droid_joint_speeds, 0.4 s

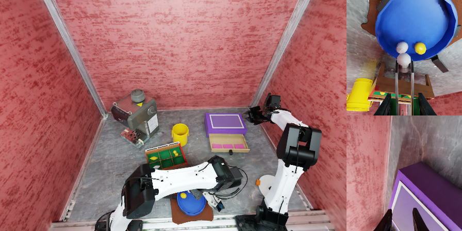R joints -19 121 96 -27 -27 61, 536 -412 134, 67 23 -71, -67 -24 -71, 23. L joints -77 118 105 -89 -22 59, 137 -20 136, 32 28 -91, -66 75 0, 32. Camera -99 62 803, 70 -1 -71, -4 -100 -2

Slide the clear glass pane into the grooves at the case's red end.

[0.00, 0.00, 0.00, 0.00, 0.00, 0.00, 0.75, 0.61, 0.02, 0.32, 0.06, -0.10, 0.71, 0.69]
